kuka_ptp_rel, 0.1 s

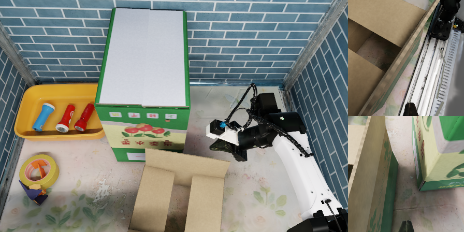R joints 6 95 92 -74 -45 -73, 320 -150 250, 7 73 -68, 99 -10 0, 0. L joints -92 55 58 -51 -16 -16, 36 36 245, 24 -65 -72, -94 -35 0, 0. Camera -5 5 963, 52 -5 -85, -2 -100 4

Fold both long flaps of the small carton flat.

R: PTP_REL {A1 0.81, A2 -2.61, A3 -2.28, A4 0.70, A5 0.73, A6 1.51}
L: PTP_REL {A1 2.43, A2 0.56, A3 0.65, A4 0.62, A5 2.04, A6 2.28}
